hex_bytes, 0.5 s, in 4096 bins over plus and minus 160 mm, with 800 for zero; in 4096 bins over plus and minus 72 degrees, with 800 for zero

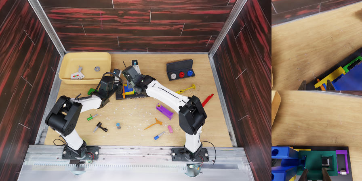R -8 805 532, -7 71 70, 99 -1 11, 19. L -108 871 561, 36 47 81, 91 2 -42, 28. Camera 981, -1 87 49, 100 1 0

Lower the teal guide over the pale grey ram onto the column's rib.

7A77FD8657FD8017FBD4E800800800800800800B30
